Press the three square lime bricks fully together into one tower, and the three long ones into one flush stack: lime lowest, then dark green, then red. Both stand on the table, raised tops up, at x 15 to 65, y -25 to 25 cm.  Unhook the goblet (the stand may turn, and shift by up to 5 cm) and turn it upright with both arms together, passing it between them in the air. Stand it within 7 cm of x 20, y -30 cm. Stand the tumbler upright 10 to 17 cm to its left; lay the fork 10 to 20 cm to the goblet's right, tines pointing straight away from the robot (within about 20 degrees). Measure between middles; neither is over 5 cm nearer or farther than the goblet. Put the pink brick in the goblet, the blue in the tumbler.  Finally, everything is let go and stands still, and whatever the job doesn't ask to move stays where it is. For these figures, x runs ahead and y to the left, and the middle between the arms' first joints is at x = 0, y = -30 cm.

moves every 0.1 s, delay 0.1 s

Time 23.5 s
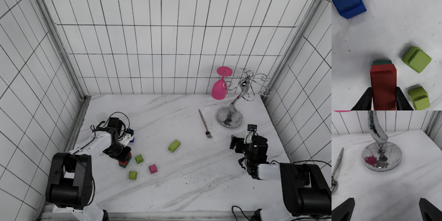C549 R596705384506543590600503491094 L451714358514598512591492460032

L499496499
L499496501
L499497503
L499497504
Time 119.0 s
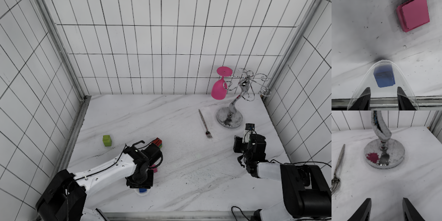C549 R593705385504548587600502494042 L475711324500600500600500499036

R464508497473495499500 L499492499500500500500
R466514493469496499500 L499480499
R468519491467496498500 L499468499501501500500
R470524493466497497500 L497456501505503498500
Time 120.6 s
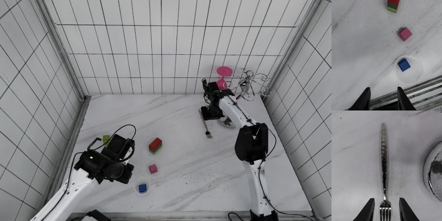C549 R558709414497597524599499514037 L460685328511594531594501465036

R499510478487497497500 L502494505504503498500
R500510479489497498500 L501494505504502498500
R499509484492498499500 L501494505504501498500
R498509488493498499500 L502494504504501498500
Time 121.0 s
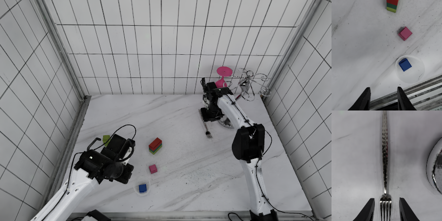C549 R558709411498598518599499515037 L460685328511594532593501463036

R498508489494498499500 L502496503
R498508491495498499500 L501497502
R498505493496498499500
R499503496
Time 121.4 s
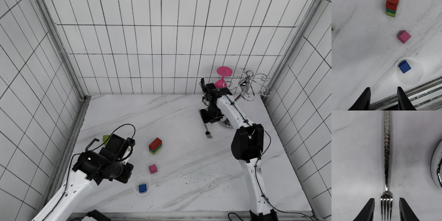C549 R557711408499599513599499517037 L460683329513593534593501462036

R500502498
hold
hold
hold
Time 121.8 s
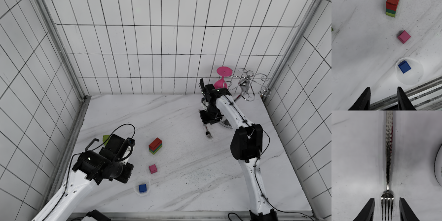C549 R557712408499599512598499518036 L460683329513593534593501462036

R501502502501501500500
R501505502
R502511503501502500500
R502515505
R501515507502502501500
R501515508503502501500
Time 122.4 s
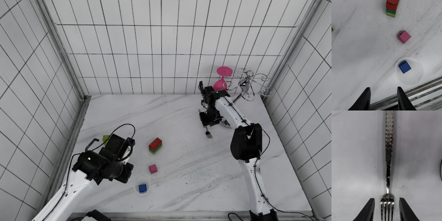C549 R557716408499599510598499518036 L460683329513593534593501462036

R501514507502502501500
R501513506502502501500
R501508507502502501500
R502509505
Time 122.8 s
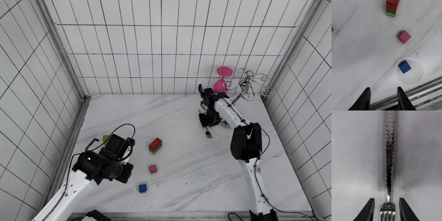C549 R557719408499599511598499518036 L460683329513593534593501462036

R502506504
R503506503
R503506502
R503506502
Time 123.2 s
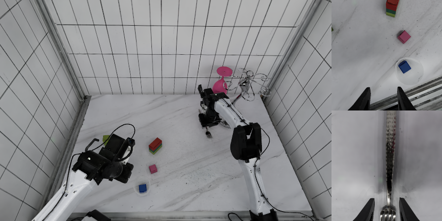C549 R557719409499599512598499518036 L460683329513593534593501462036

R502506502
R502506501
R502505501
R502504500
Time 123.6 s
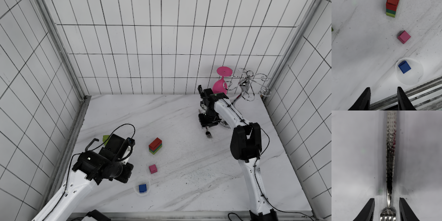C549 R557721409499599512598499518036 L460683329513593534593501462036

R501502501
hold
hold
hold
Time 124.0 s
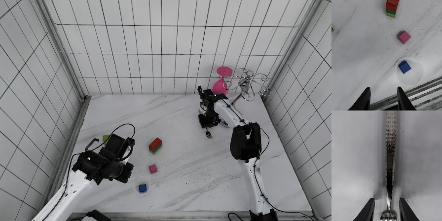C549 R557721409499599512599499517036 L461683329513593534593501462036

hold
R501498501
R501498501
R501498501
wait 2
R500498501501501500464
R500498500501500500464
R500498500501500500486
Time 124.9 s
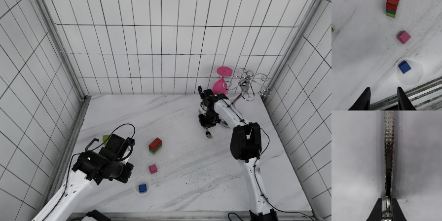C549 R557721409499599512599499516010 L461683329513593534593501462036

hold
hold
hold
R500487500
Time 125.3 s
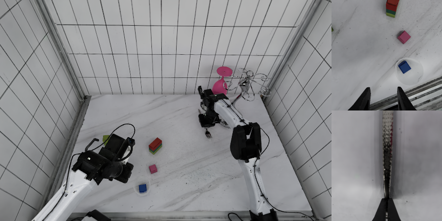C549 R557721409498599512599500516005 L461683329513593534593501462036

R500476501502500500496
R499461493504492501496
R498450486505485501496
R497456470505472500496
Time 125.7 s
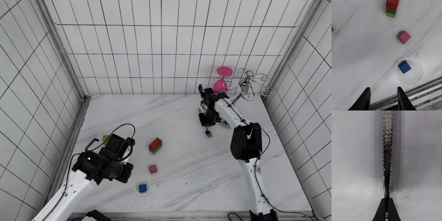C549 R557718408498599512598499518005 L461683329513593534593501462036

R494463463506461501496
R492479457505453501496
R489491460505449501496
R486496462505446501496
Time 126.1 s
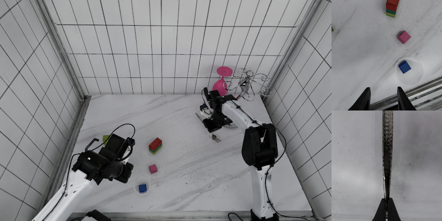C549 R560711394495599510588499548005 L460683329513593534593501462036

R485496460505444502496
R484491459506442503496
R485489456506441503496
R485488453506439503496
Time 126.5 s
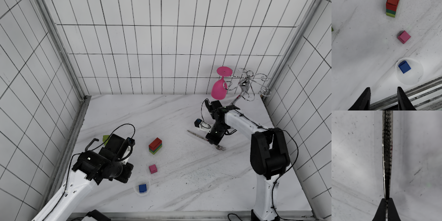C549 R558714376491599504547501588005 L460683329513593534593501462036

R485490449505437503496
R486493444504434503496
R487495441503432503496
R488498441502433502496
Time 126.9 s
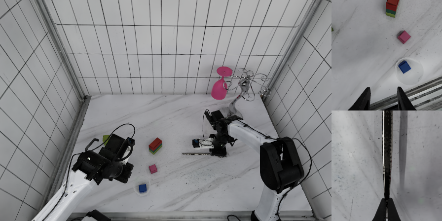C549 R556714358489599499489500599005 L460683329513593534593501462036

R489501441500434502496
R492509453499447502496
R494515464498459502496
R496515481498474502496
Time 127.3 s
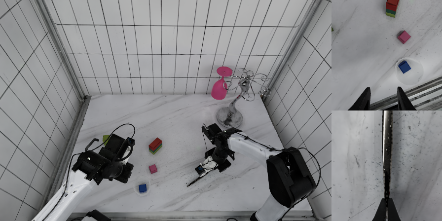C549 R555717342492599492440502580005 L460683329513593534593501462036

R495512491500484502496
R494506497500491502496
R495505496499494502496
R495503495498495501496
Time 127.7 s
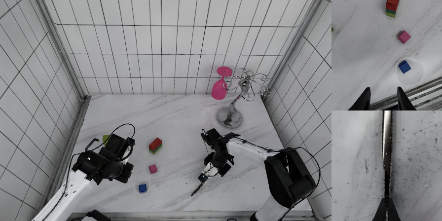C549 R555720341491599493432499573005 L460683329513593534593501462036

R496503493497496500496
R497502493497496500496
R497502492496497500496
R498501492496497500496
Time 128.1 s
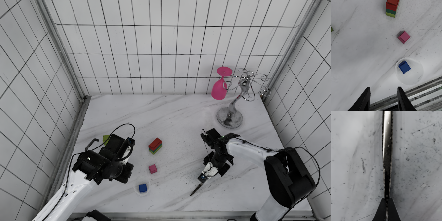C549 R554720342491599493431498572005 L460683329513593534593501462036

R498501492496497500496
R498501492496497500496
R499500493497498500496
R500499495
R500499497
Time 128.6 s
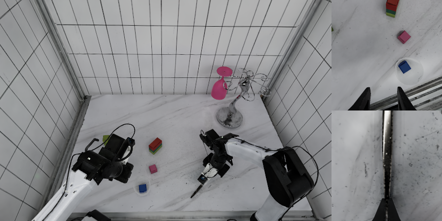C549 R554721340491599491429500571005 L460683329513593534593501462036

hold
hold
hold
hold
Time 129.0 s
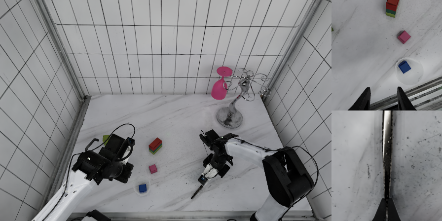C549 R554721339491599490429501571005 L460683329513593534593501462036

R500499502
R500499502
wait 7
R500499501501500500526
R500499501500500500526
R500500501500500500519
hold
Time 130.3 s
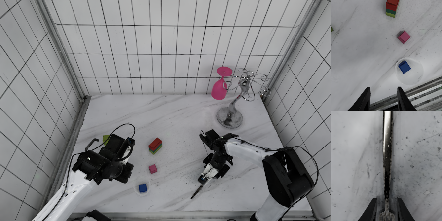C549 R554721340491599490429501571029 L460683329513593534593501462036

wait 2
R500496499
R500490500501500500500
R500481500501505500500
R499473500502510500500
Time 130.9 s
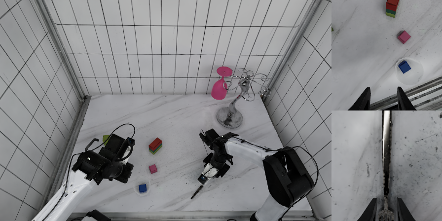C549 R554720340491599490429501571030 L460683329513593534593501462036

R499470499502524500500
R498473497501537499500
R498480495499550498506
R497484494499559497506
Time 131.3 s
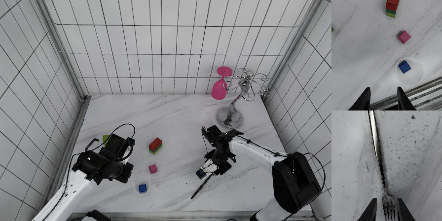C549 R553712340489599494451500587032 L460683329513593534593501462036

R497487496499567497500
R497489497499572496500
R499494496499576496500
R499497496498578495500
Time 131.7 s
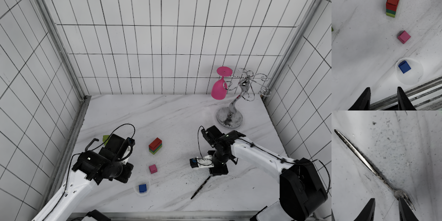C549 R551708339490599499503502600035 L460683329513593534593501462036

R500499496498579496500
R500500497499579496500
R500501498499579496500
R499501497500579497500
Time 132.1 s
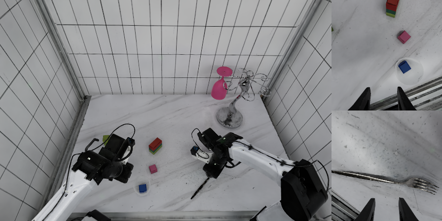C549 R550708337495600501575503566035 L460683329513593534593501462036

R499503498500580497500
R499504499500580497500
R499507499499578497500
R498509499499576497500
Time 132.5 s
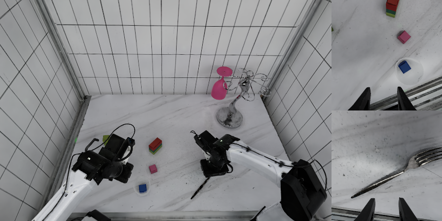C549 R549708335498600500600502498035 L460683329513593534593501462036

R498508500499568498500
R498506501500560498500
R499505502501545498500
R498504502501533499500
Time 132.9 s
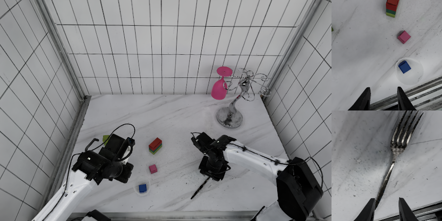C549 R549710334500600497582499443035 L460683329513593534593501462036

R498503503502520499500
R498503503502512499500
R499503503502507499500
R499503503502504499500
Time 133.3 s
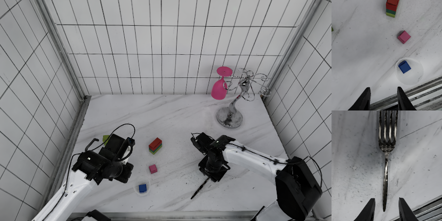C549 R549711334500600497572498431035 L460683329513593534593501462036

R499502504502503499500
R499502504502502499500
R499502504
R499501504
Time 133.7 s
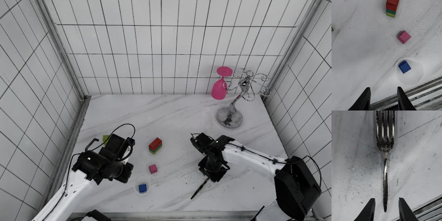C549 R549711334500600497571498430035 L460683329513593534593501462036

R500500503
R501500502
hold
hold
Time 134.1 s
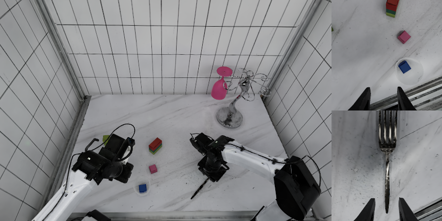C549 R548711335500600499571499429035 L460683329513593534593501462036

hold
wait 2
R500503500
R500507499
R500513499500501500500
